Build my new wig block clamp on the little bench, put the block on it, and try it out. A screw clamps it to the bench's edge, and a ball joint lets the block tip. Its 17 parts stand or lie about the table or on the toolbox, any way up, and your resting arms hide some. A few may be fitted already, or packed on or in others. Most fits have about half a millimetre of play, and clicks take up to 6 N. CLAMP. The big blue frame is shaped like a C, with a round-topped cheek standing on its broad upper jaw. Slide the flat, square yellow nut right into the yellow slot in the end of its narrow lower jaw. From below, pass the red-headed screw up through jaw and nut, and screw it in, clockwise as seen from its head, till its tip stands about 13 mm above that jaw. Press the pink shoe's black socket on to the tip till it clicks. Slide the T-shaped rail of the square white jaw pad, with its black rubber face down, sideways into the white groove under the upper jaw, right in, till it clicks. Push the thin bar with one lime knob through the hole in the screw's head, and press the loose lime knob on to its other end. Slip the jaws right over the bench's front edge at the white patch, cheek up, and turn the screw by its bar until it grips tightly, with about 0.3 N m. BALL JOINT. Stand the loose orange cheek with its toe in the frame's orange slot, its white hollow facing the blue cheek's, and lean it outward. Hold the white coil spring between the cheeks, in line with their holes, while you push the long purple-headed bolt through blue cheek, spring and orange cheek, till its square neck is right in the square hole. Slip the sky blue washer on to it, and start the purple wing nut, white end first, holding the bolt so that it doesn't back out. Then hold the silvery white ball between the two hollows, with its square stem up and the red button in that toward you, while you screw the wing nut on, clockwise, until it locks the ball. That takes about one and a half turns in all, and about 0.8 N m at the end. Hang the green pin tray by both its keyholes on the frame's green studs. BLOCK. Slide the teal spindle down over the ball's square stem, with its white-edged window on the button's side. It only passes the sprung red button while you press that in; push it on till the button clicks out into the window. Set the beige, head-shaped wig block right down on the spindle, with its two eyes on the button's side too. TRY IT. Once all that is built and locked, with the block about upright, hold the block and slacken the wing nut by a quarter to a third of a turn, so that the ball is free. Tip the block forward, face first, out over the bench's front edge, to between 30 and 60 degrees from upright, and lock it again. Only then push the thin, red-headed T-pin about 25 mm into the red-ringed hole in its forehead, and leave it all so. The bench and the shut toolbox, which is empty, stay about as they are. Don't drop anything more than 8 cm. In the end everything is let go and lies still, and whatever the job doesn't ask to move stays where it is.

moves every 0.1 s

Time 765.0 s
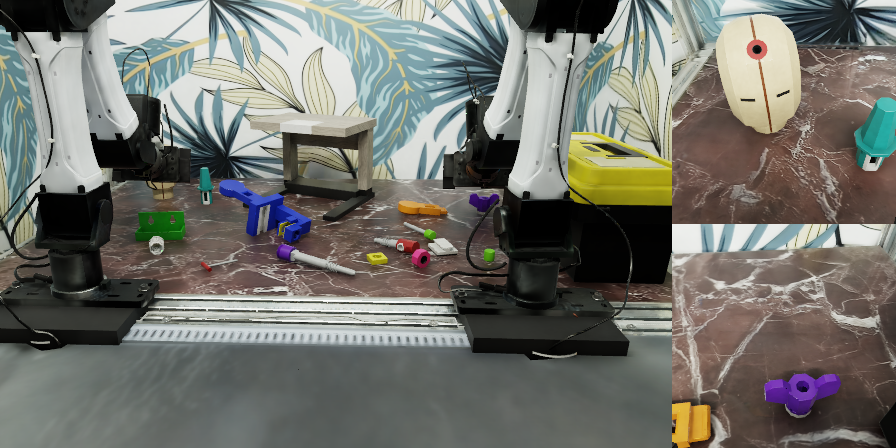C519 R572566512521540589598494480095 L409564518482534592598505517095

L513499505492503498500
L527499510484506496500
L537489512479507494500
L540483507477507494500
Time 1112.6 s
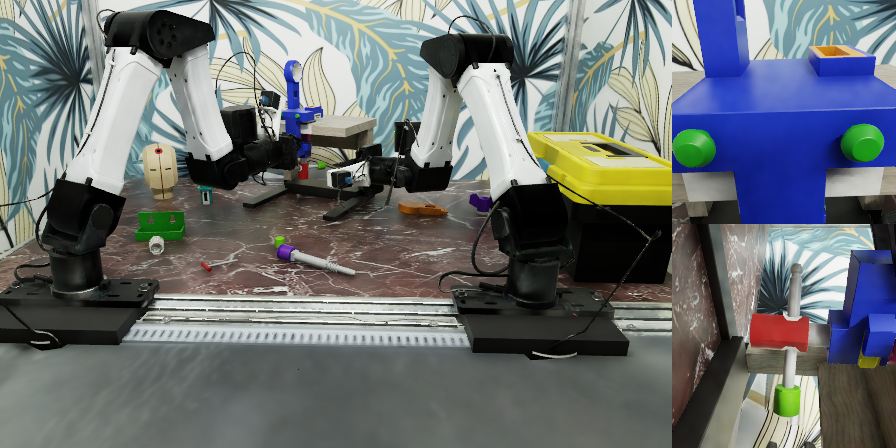C519 R498567536420509559493400505012 L478552534544496590590500456026

R474505520 L501501502
R475505516497500500500 L501501502
R484504512 L501501502
R492504513498500500500 L501501502
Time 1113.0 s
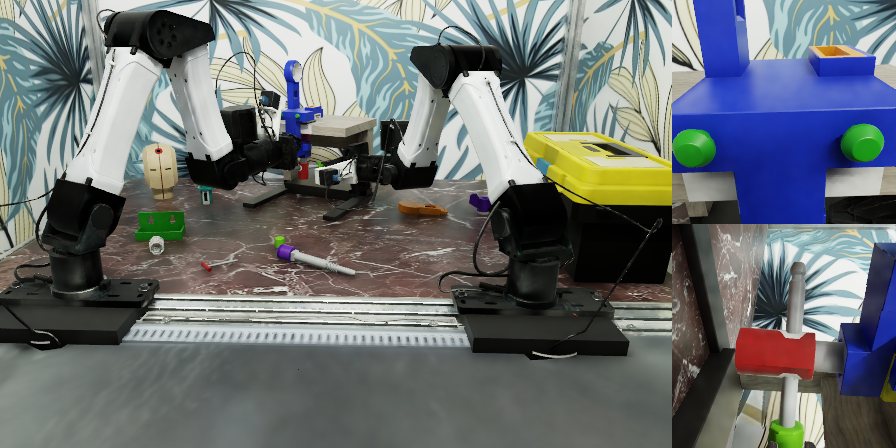C519 R492567542419509558493400505012 L478552534544496590590500456026

R495504512497498500500 L501501502
R494503511497496500500 L501501502
R492502509498493500500 L501501502
R492502508498492500500 L501501502
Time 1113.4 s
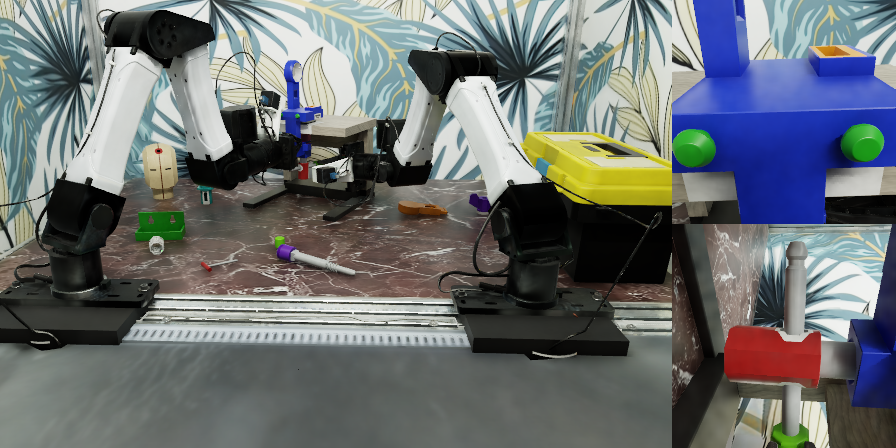C519 R489568546417510555492400506012 L478552534544496590590500456026

R492502508498492500500 L501501502
R491502508499492500500 L502501502
R489500507500492500500 L502501502
R486499506501492500500 L501501502
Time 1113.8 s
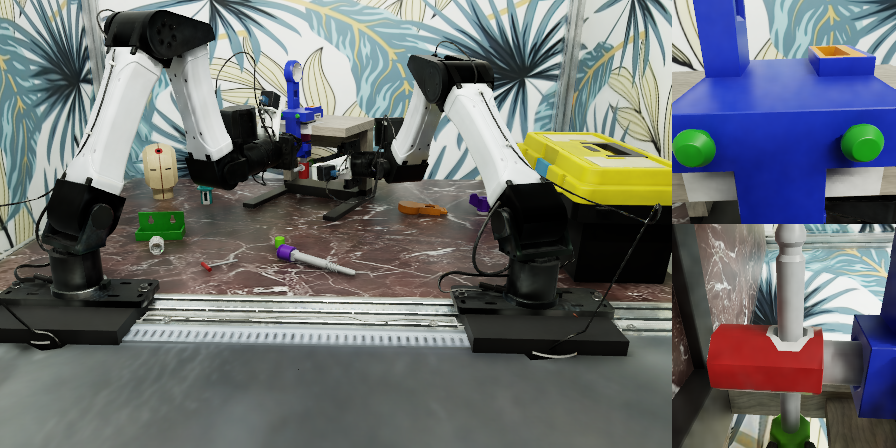C519 R486567550413509548493400505012 L478552534544496590590500456026

R499497499502495500500 L501501502
R512495492502497500500 L501501502
R518494484502498501507 L501501502
R519490480504498501506 L501501502
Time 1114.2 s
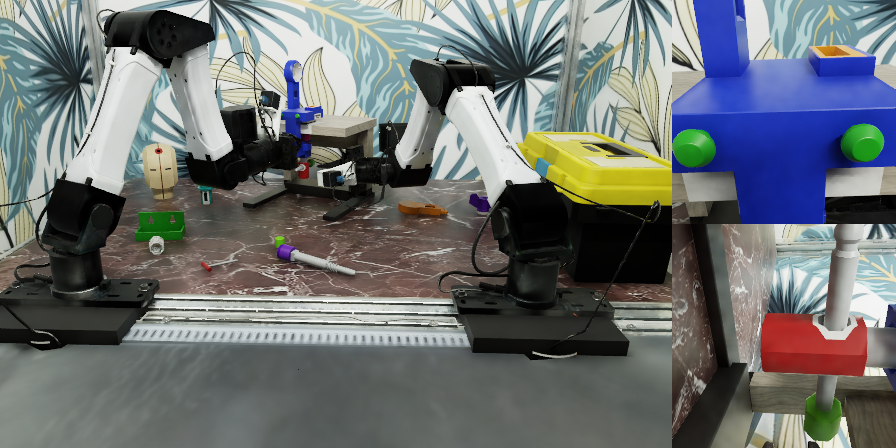C519 R490573548412511546492401509016 L478552534544496590590500456026

R505477474507497503500 L501501502
R492465469511495505500 L501501502
R485462467512494506500 L501501502
R482466468510494506500 L501501502
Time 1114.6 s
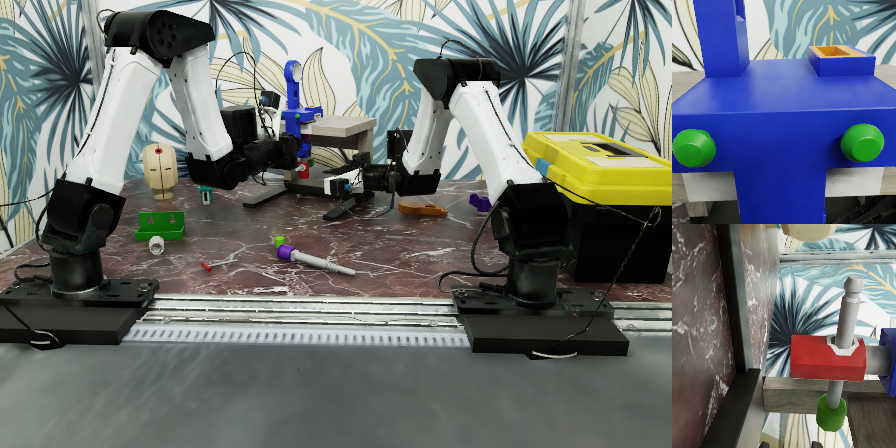C519 R491573540411509544493400506018 L478552534544496590590500456026

R482472471507494506500 L501501502
R487473480506496505500 L501501502
R490473484505497505500 L501501502
R492473486505497504500 L501501502
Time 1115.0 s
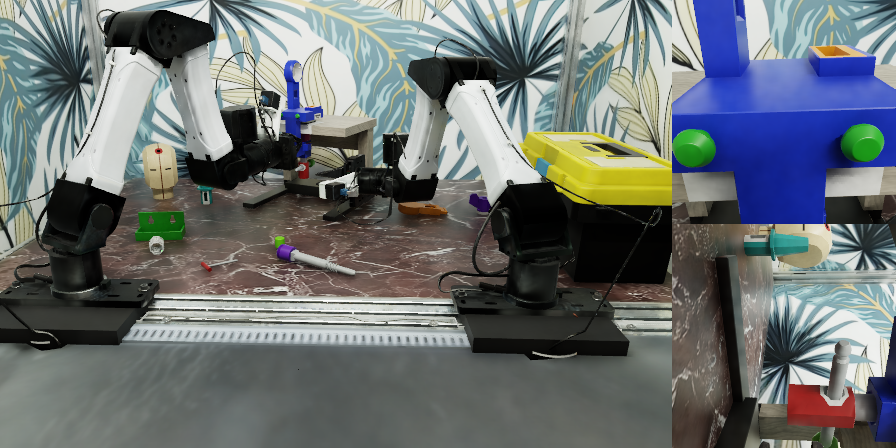C519 R489573535409507541494400504018 L478552534544496590590500456026

R491475484504497504500 L501501502
R490476484504497504500 L501501502
R490476485503497504500 L501501502
R490476486503497504500 L501501502
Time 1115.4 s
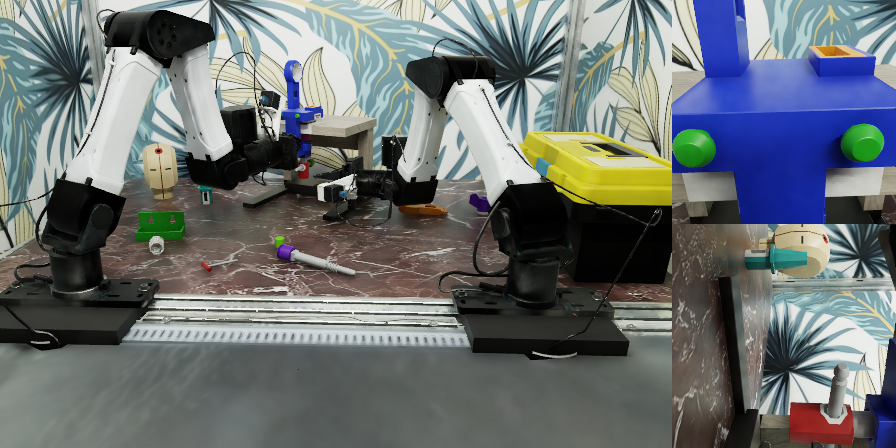C519 R487573531408506539495400504018 L478552534544496590590500456026

R491476486503498504500 L501501502
R492476487504498503500 L501501502
R493476490504498503500 L501501502
R494475494504499503500 L501501502
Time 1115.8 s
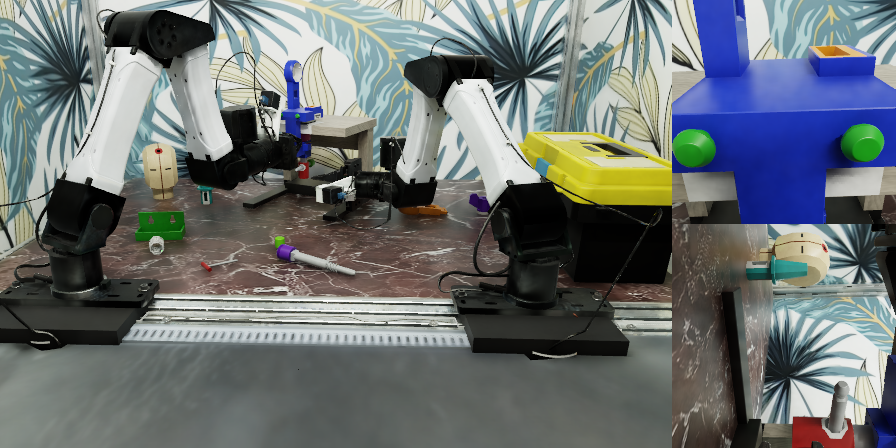C519 R486574529408506538496400505018 L478552534544496590590500456026

R495475495504499503500 L501501502
R495475495504499503500 L501501502
R495475495504499503500 L501501502
R495478496503499503500 L501501502
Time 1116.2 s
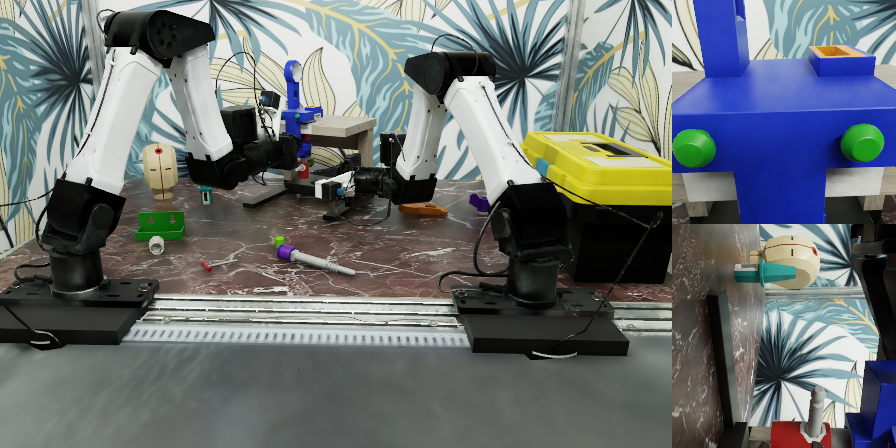C519 R486569529407503538497400502018 L478552534544496590590500456026

R497487497 L501501502
R499498498 L501501502
R501505499 L502501502
R501505500 L501501502
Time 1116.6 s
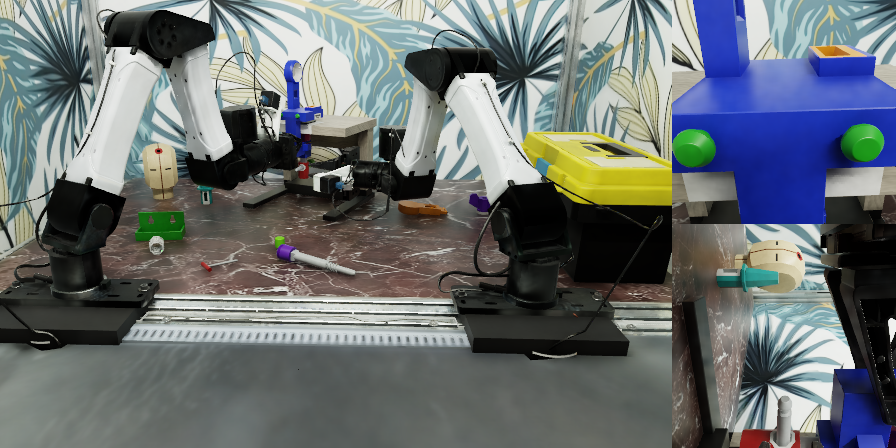C519 R485566528407501537499400501018 L478552534544496590590500456026

R500503501 L501501502
R501503501 L501501502
R501503501 L501501502
R500503501 L501501502
R500503501 L501501502
R500503500 L502501502
R500503501 L501501502
R494505503498499498500 L501501502
R488507505497498497500 L501501502
R486507506497497497500 L501501502
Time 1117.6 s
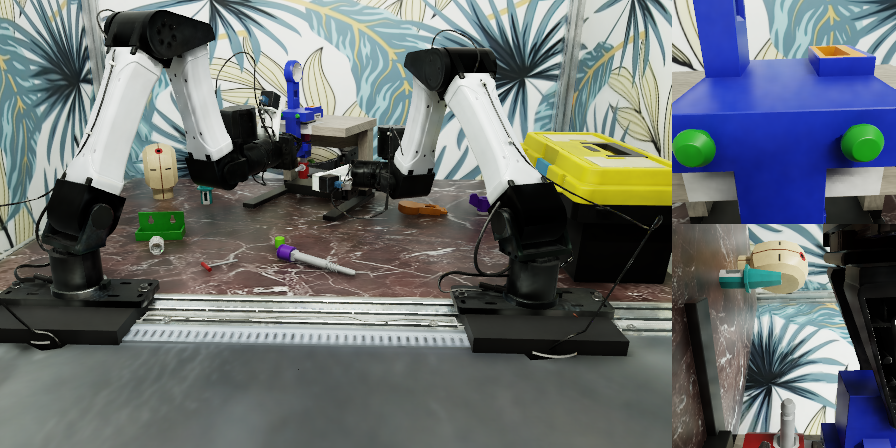C519 R484566529407503536498400503018 L478552534544496590590500456026

R485506506499497498500 L501501502
R487509505499498498500 L501501502
R489511505499498497500 L501501502
R490513504499498497500 L501501502
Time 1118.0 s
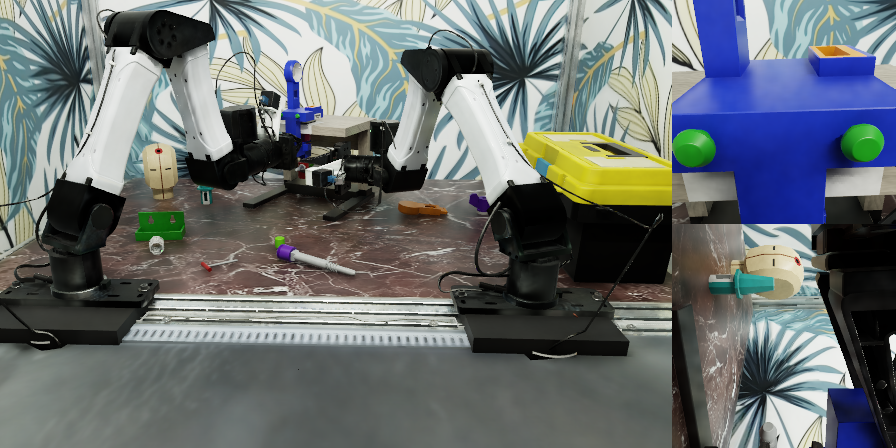C519 R480564530406503535498400502018 L478552534544496590590500456026

R490513503 L501501502
R490512503 L501501502
R490512502500499499500 L501501502
R492512502500499499495 L501501502
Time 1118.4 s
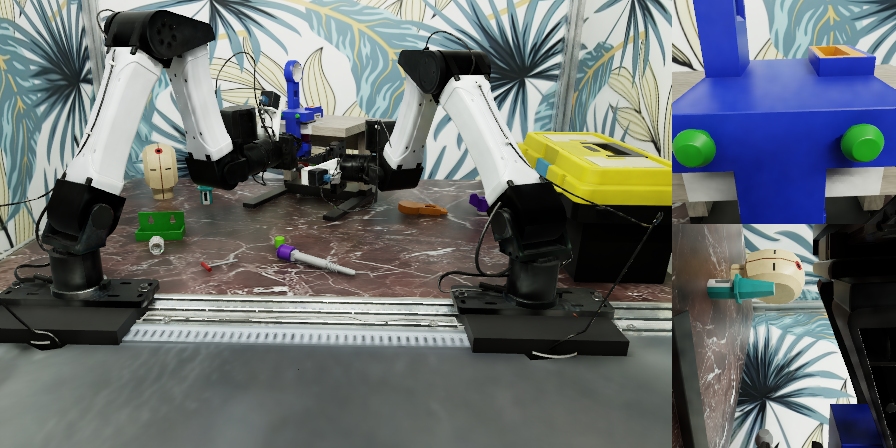C519 R478565531406503533498400502017 L478552534544496590590500456026

R495512502500500499495 L501501502
R497510502500500499495 L501501502
R497509502500500499495 L501501502
R497509502500500499495 L501501502
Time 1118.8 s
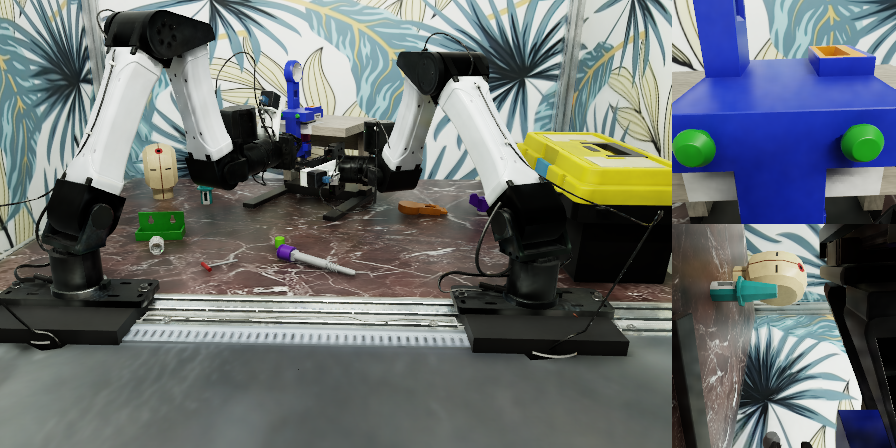C519 R477565531406503533497400502009 L478552534544496590590500456026

R497509502500500499495 L501501502
R498508501500500499495 L501501502
R499506500 L501501502
R500502501 L501501502
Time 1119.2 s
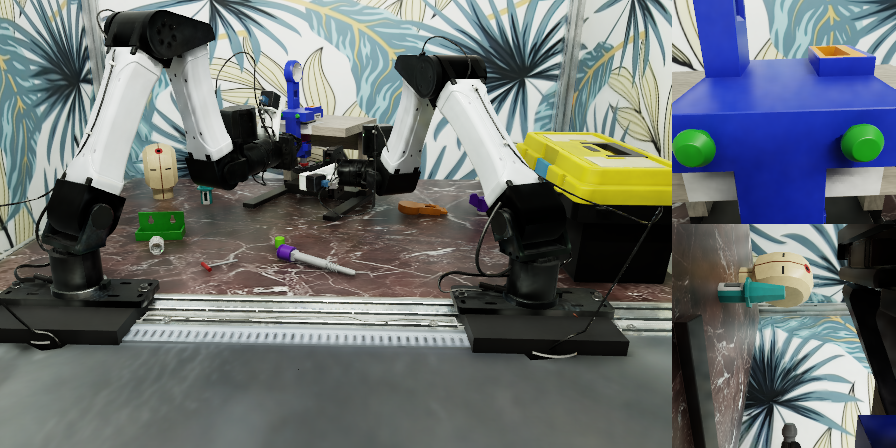C519 R477567531406504533497400503000 L478552534544496590590500456026

L501501502
L501501502
R500501500500500500509 L501501502
L501501502
L501501502
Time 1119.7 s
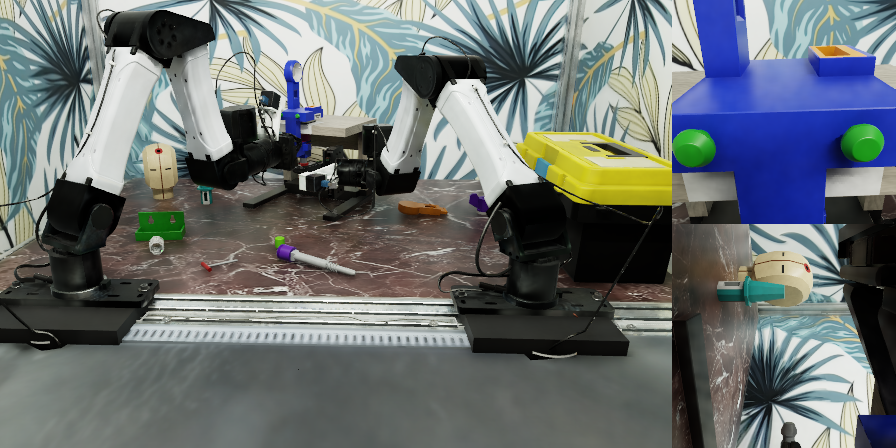C519 R477567531406504533497400502000 L478552534544496590590500456026

L501501502
L501501502
L501501502
L501501502
L501501502
L501501502
L501501502
L501501502
L501501502
L501501502
R501498500502501501517 L501501502
R501496501504502502517 L501501502
R502496501505503502509 L501501502
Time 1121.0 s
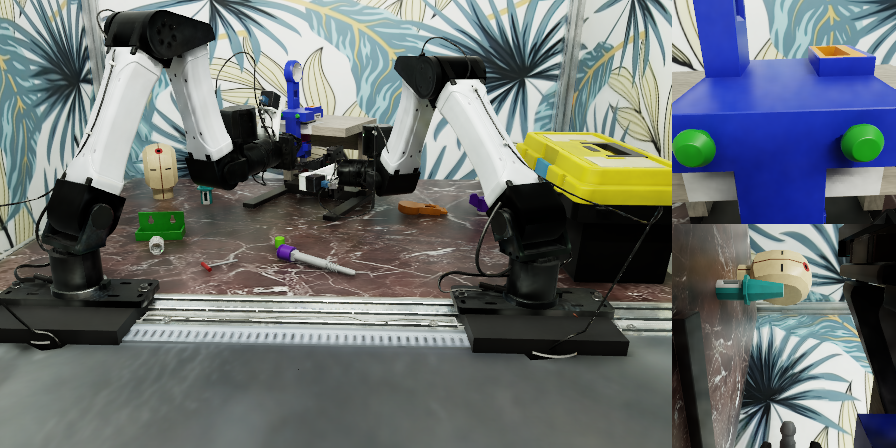C519 R477567531406503533497400501017 L478552534544496590590500456026

R502497500505504502500 L501501502
R502499499504503502500 L501501502
R502503497503503501500 L501501502
R502504497 L501501502
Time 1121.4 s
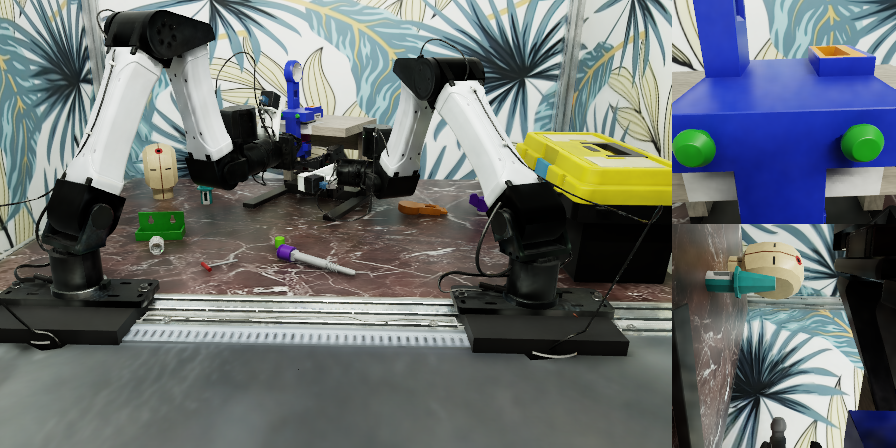C519 R477566532407500536499400497017 L478552534544496590590500456026

R502504497 L501501502
R501502497 L501501502
R501502497 L501501502
R501502497 L501501502
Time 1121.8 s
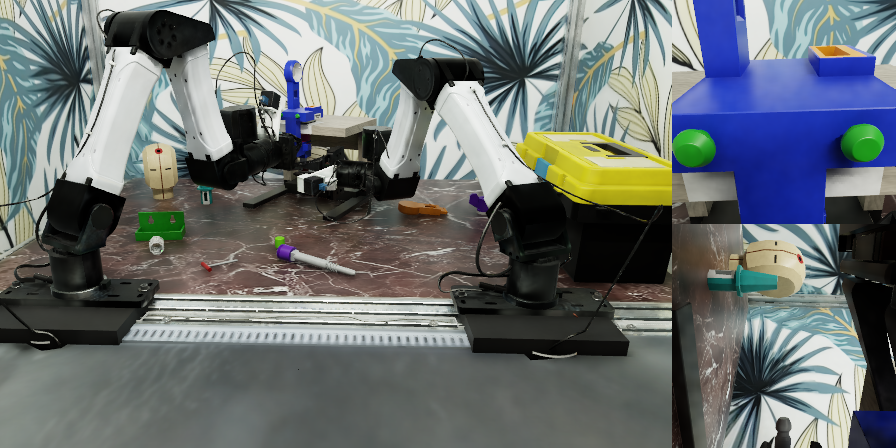C519 R477567531407500537499400497017 L478552534544496590590500456026

R501501498 L501501502
L501501502
L502501502
L501501502
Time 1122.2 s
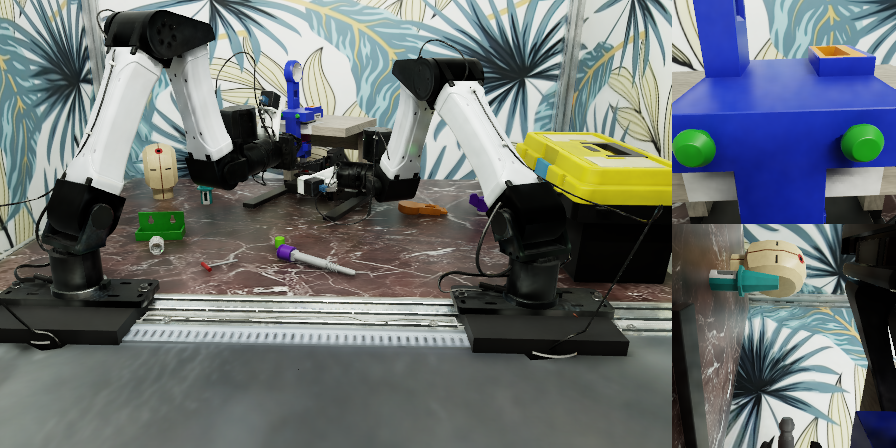C519 R477567531407500537499400496017 L478552534544496590590500456026

L501501502
L501501502
L501501502
L501501502
L501501502
L501501502
R497500501503499500500 L501501502
R494500503505499500500 L501501502
R494500503505499500500 L501501502
R492499504505499500500 L502501502
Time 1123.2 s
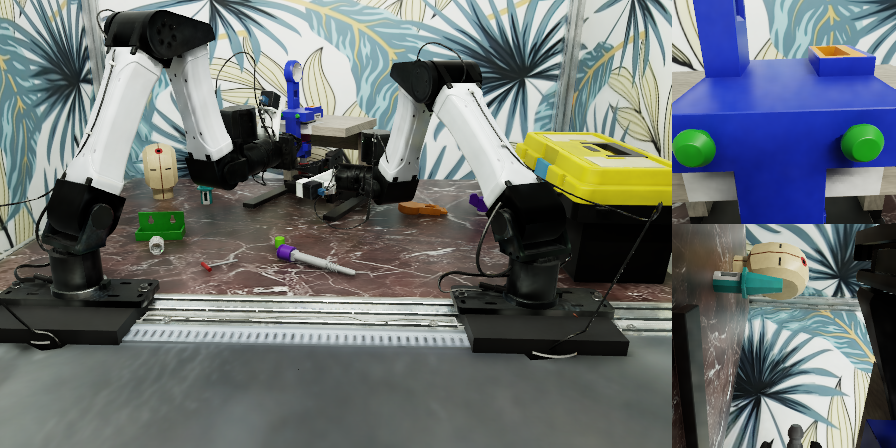C519 R476568531407500537498400495017 L478552534544496590590500456026

R492496506506499500500 L501501502
R493494506506499501500 L501501502
R493495507506500501500 L501501502
R493497507506500500500 L501501502
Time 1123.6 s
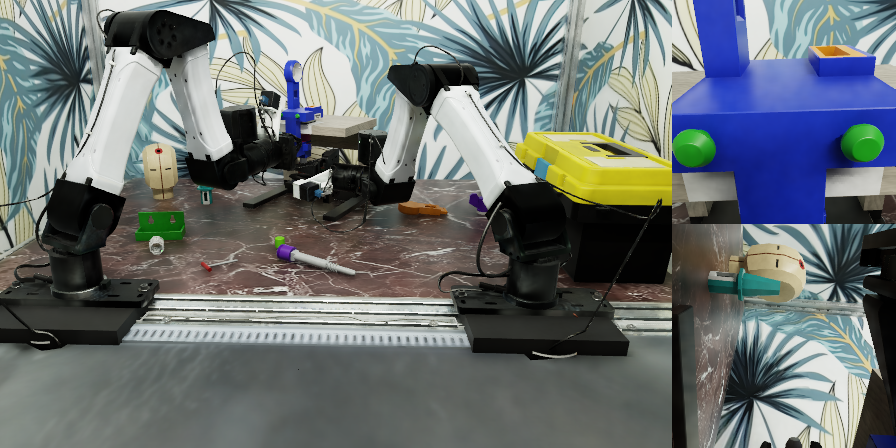C519 R474568532407498536498401490017 L478552534544496590590500456026

R494497507505500500500 L501501502
R496496506504500500500 L501501502
R498497505 L501501502
R499498504 L501501502
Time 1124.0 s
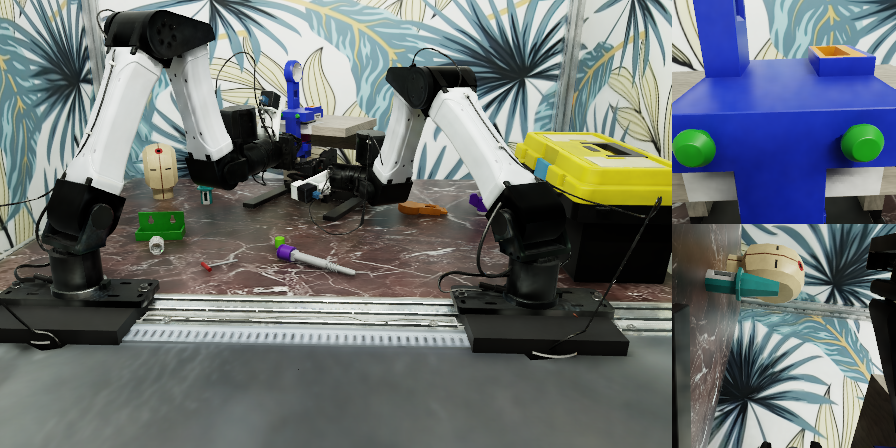C519 R473568532406497535498401487017 L478552534544496590590500456026

R499498504 L501501502
R499498504 L501501502
R499498504 L501501502
R500500502 L501501502
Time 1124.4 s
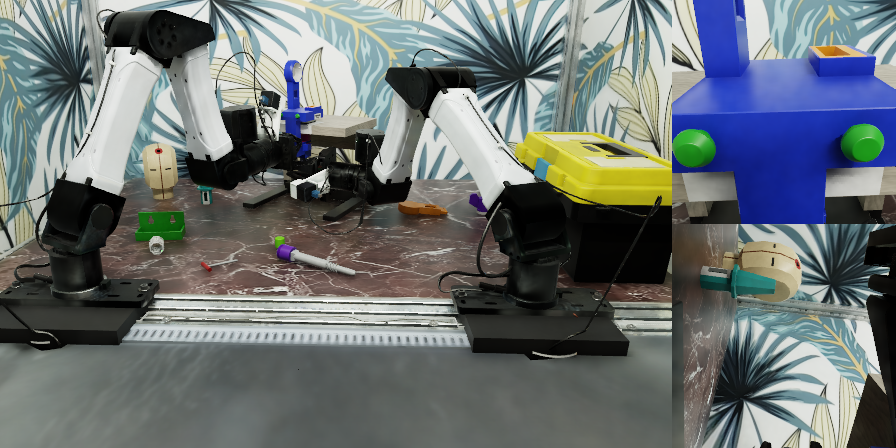C519 R473567533407496535498401485017 L478552534544496590590500456026

L501501502
R501502501 L501501502
L501501502
L501501502
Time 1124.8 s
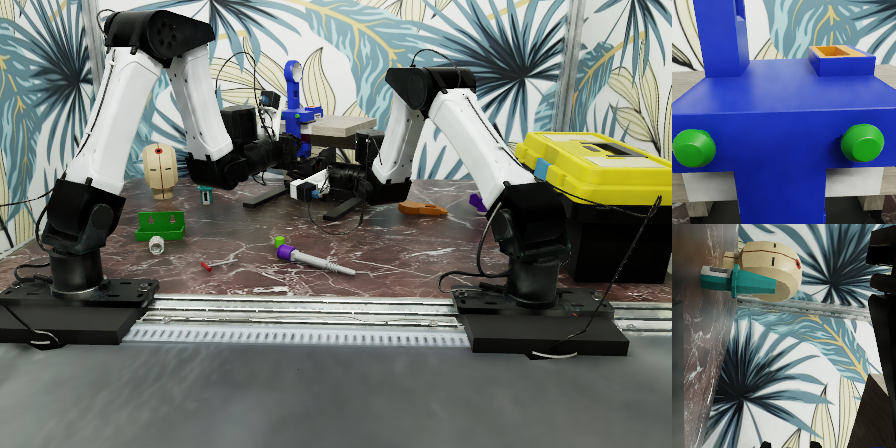C519 R473567533407497535498401485017 L478552534544496590590500456026

L501501502
L501501502
R500500500499500500495 L501501502
R500500500499500500495 L501501502
R500500500499500500495 L501501502
R500500500500500500495 L501501502
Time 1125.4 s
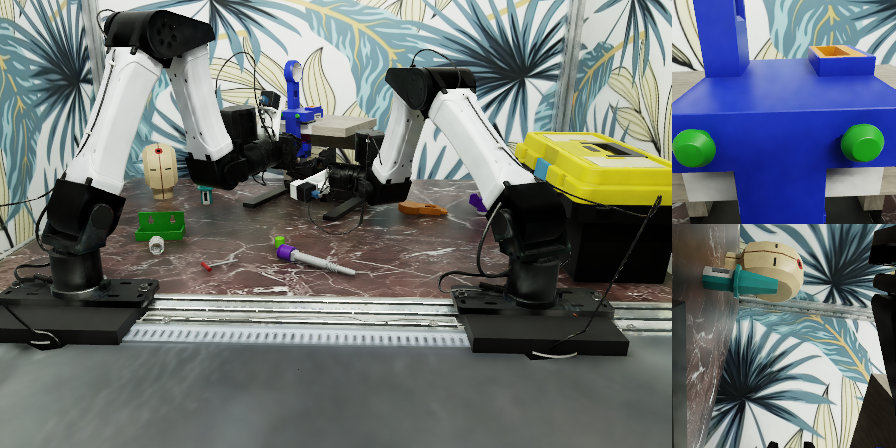C519 R473568533406497535498401486010 L478552534544496590590500456026

R501499500500500500495 L501501502
R500499500500500501495 L501501502
R500497500501500501495 L501501502
R500496500501500501495 L501501502
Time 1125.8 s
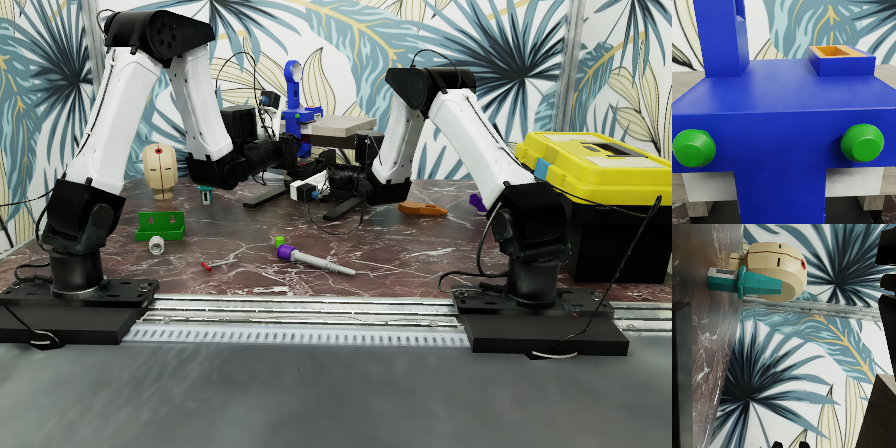C519 R473568533406498535497401487008 L478552534544496590590500456026

R501496500501500501495 L501501502
R500496500501500501509 L501501502
R500496500 L501501502
R500496500 L501501502
R500497500 L501501502
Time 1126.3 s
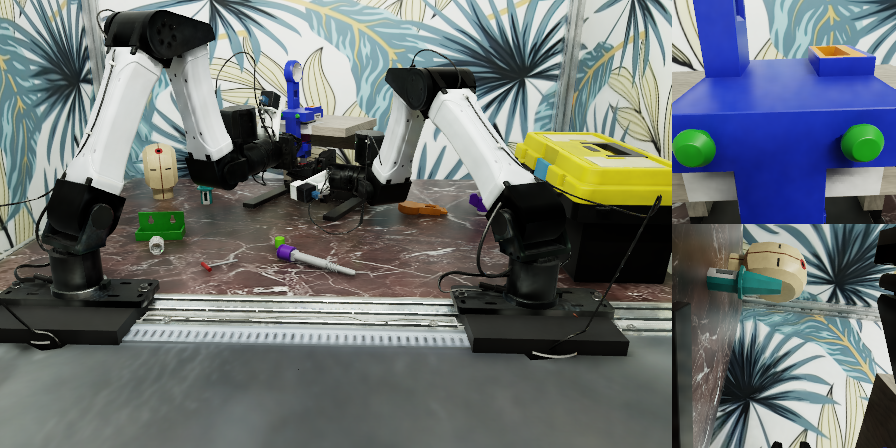C519 R473568533406498535498401488008 L478552534544496590590500456026

R501497500 L501501502
R500497500 L501501502
R500498500 L501501502
R500498500 L501501502
R500498500 L501501502
R500498500 L501501502
R500498500 L501501502
R500498500 L501501502
R500498500 L501501502
L501501502
R500498500 L501501502
R505498498499500500500 L501501502
R510499497497501501500 L501501502
R513499495494501501500 L501501502
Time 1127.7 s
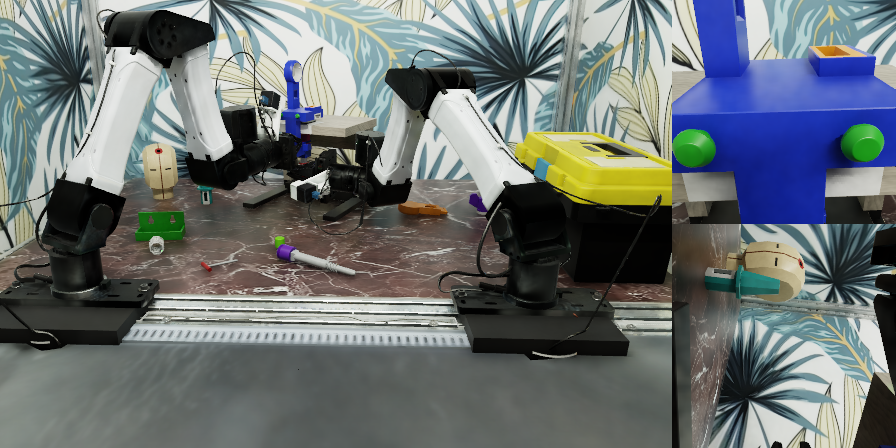C519 R473568533407497536499401488008 L478552534544496590590499456026

R514500493491501501500 L501501502
R517499494489502500500 L501501502
R519499496487503500500 L501502502
R521499499488505499500 L500501502501499503490
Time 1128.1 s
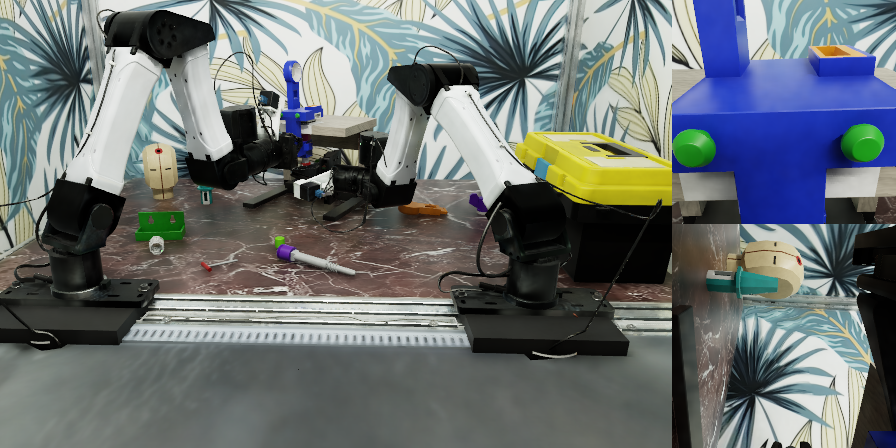C519 R476568531407497538500400493008 L479552534545496589589497455026

R523500502489507498500 L500502503501498503490
R524500504491509498500 L499502503501498503490
R526500507492512497500 L499502503501498503490
R527500510493513497500 L498502504501498503490
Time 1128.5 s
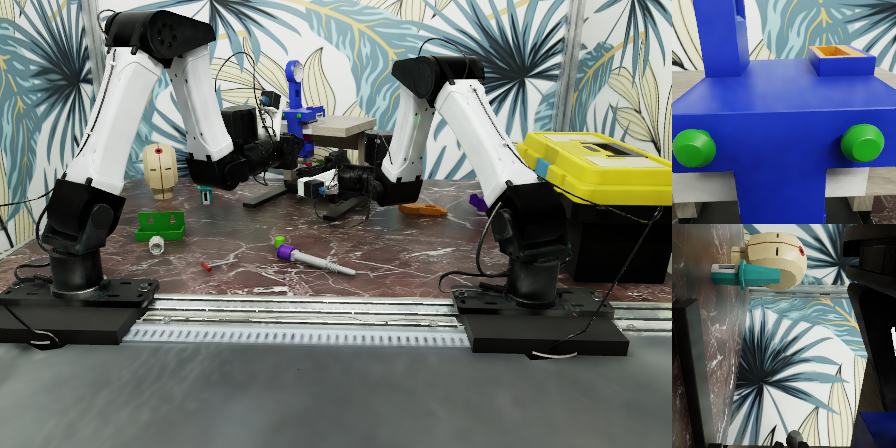C519 R480568530410500543499400498007 L480552533546496589589498454026

R526499512494513498500 L497502504500497503490
R518498510495509498500 L498501504
R513499506495506498500 L498501503
R512499507495504498500 L498501503
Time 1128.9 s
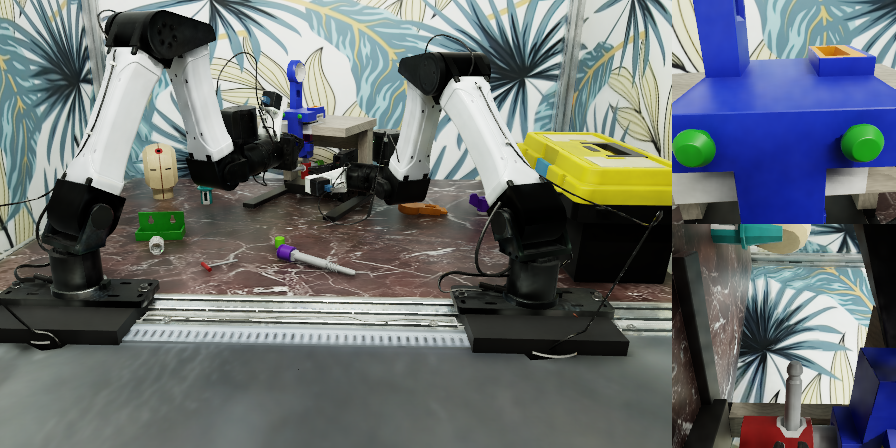C519 R485568534414501550498400498006 L480552533546496589589501454026

R513500509495504498500 L498501503
R512500511495504498500 L498501503
R510500512495504498500 L498501503
R507499514495504499500 L498501503
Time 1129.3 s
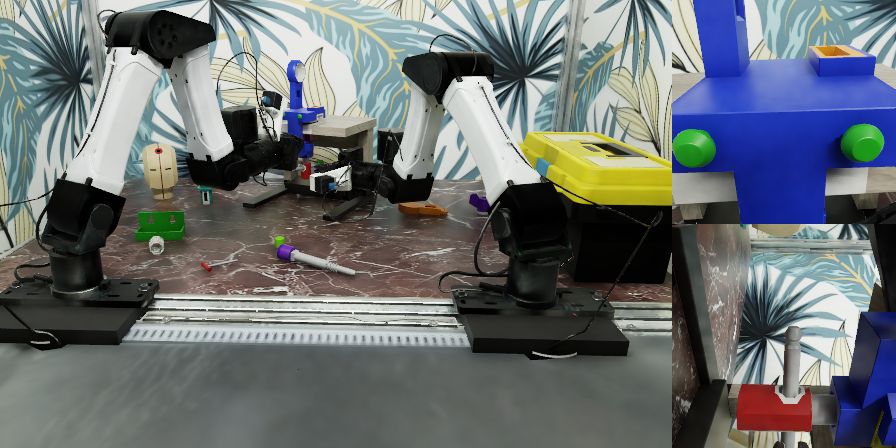C519 R488567537416500554498400498006 L480552533545496589589501455026

R506500515494504499500 L498501503
R505503515493504498500 L498501503
R504508515492504498500 L498501503
R502511515492503498500 L498501503
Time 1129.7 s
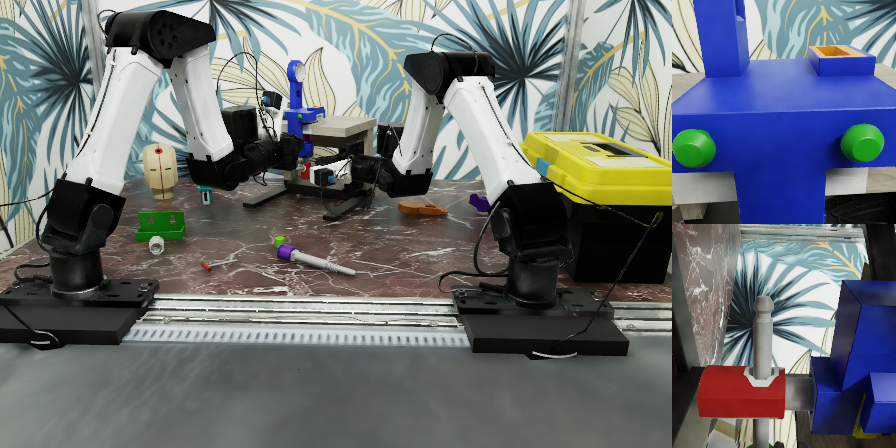C519 R488564541417498556499400496006 L480552533545496589589501455026

R501513515492503498500 L498501503
R498517514491502497500 L498501503
R495524512489501497500 L498501503
R493527510488500496500 L498501503
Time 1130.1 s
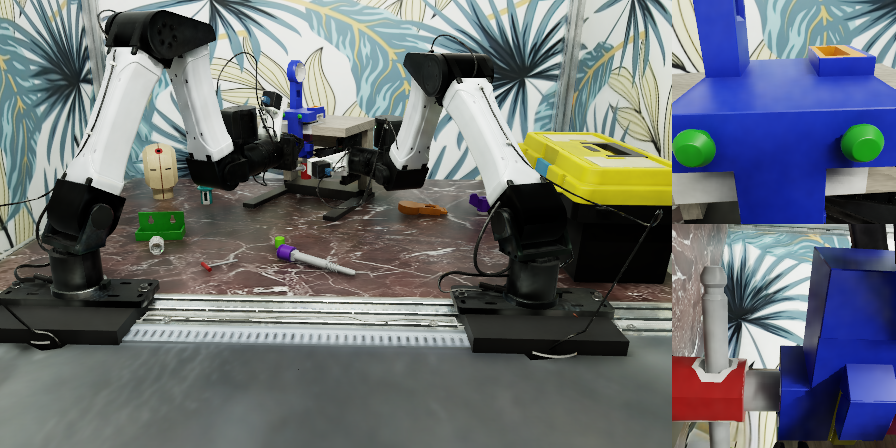C519 R487560546418496557500400494006 L480552533545496589589501455026

R492527508488499496500 L498501503
R491526507489497496500 L498501503
R490525506489495496500 L498501503
R491526502490495496500 L498501503
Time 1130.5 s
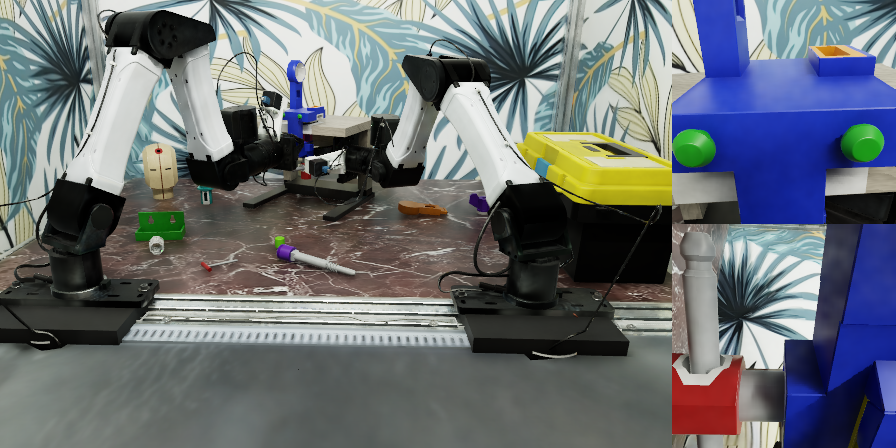C519 R486561549418497557500400494006 L480552533545496589589501455026

R493526501490494496500 L498501503
R494525501490492496500 L498501503
R493523502491492496500 L498501503
R492522501491492496500 L498501503
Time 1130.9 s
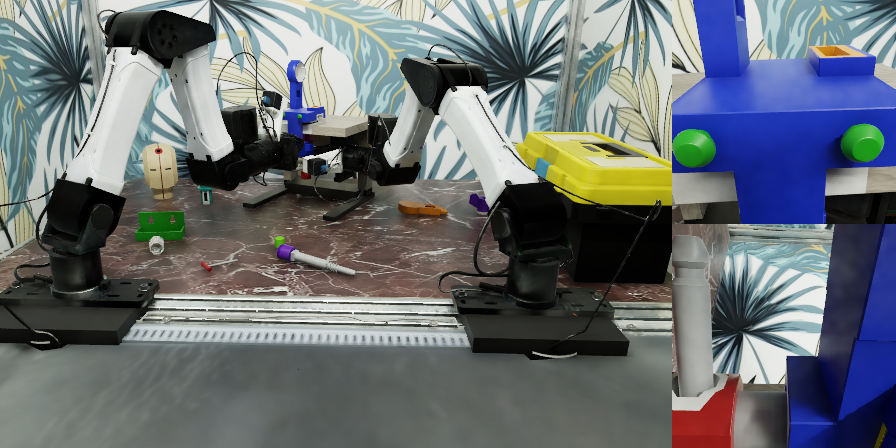C519 R483560550414497551500400495006 L480552533545496589589501455026

R493523500491493496500 L498501503
R496524499491495496500 L498501503
R498525498491496496500 L498501503
R500524498491497496500 L498501503
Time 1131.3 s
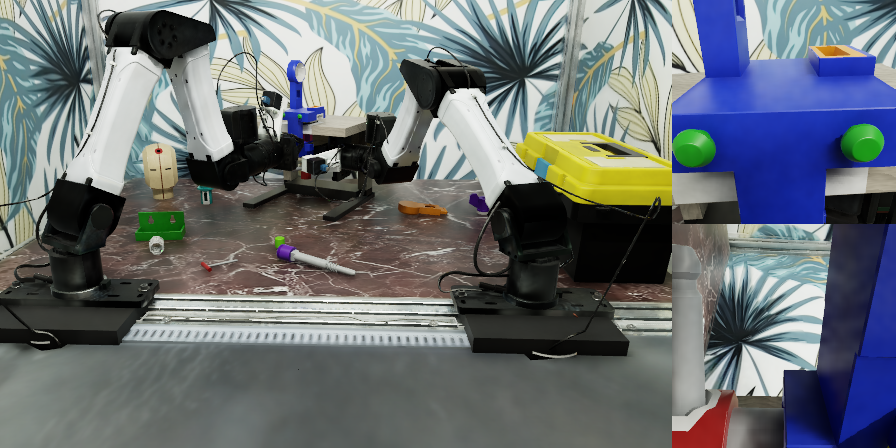C519 R481560551412498548500400495006 L480552533545496589589501455026

R500524499492498496500 L498501503
R501524499492499496500 L498501503
R501523499492499497500 L498501503
R501521499492499497500 L498501503
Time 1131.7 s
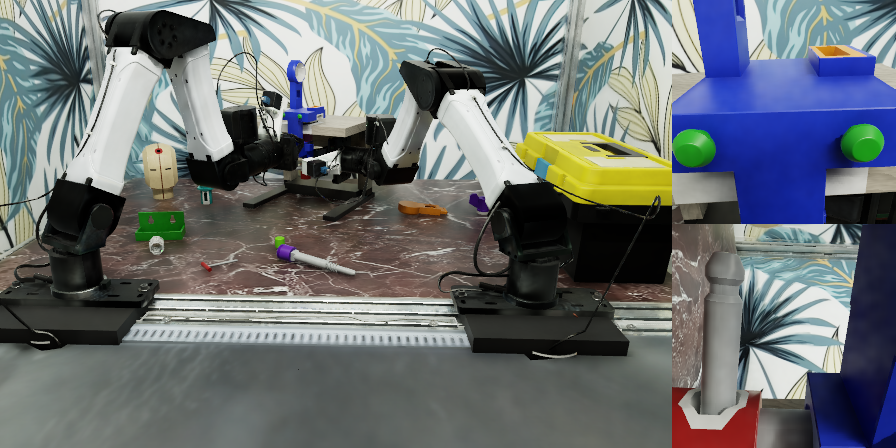C519 R481563550412499547499400497006 L480552533545496589589501455026

R501516499494499498500 L498501503
R500513500494499498500 L498501503
R501513500495500498500 L498501503
R501512499495500498495 L498501503
